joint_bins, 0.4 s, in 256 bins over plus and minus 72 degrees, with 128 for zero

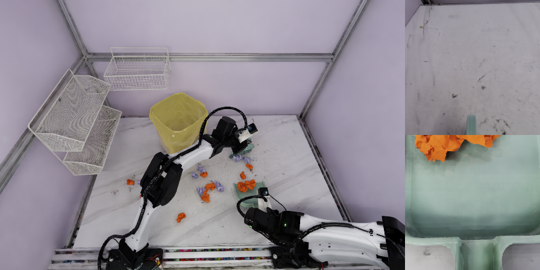R joints 66 56 22 -38 33 59, 155 -174 49, 61 3 -79, 4 -100 0, 24. L joints -41 128 104 -7 22 27, 431 -157 167, 34 -82 -47, -94 -27 -22, 8. Camera -128 71 893, 63 -2 -77, -2 -100 1

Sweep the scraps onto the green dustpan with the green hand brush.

128 128 128 128 128 127 0 123 119 117 128 132 126 0
